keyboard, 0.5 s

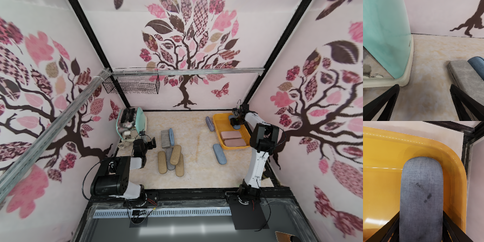R 476 751 603, 9 90 42, 99 -14 9, 61. L -267 730 426, -4 43 90, 100 -4 6, 94. Camera 801, 0 77 64, 100 1 0

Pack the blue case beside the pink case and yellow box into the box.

R> f16 s8 z12
